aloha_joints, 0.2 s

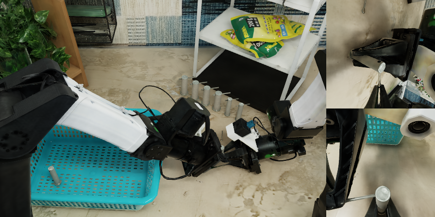R joints 4 111 38 -9 -70 -83, 248 -126 21, -4 94 -34, 100 5 1, 13. L joints -61 106 55 11 10 -76, 207 -123 66, 19 -74 -65, 11 -64 76, 5. Camera -244 0 713, 69 2 -72, 2 -100 -2
[-1.059, 1.854, 0.955, 0.187, 0.181, -1.326, 0.05, 0.073, 1.937, 0.669, -0.162, -1.218, -1.456, 0.14]

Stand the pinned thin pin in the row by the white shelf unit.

[-1.029, 1.868, 0.980, 0.166, 0.186, -1.313, 0.00, 0.071, 1.930, 0.668, -0.169, -1.199, -1.447, 0.00]
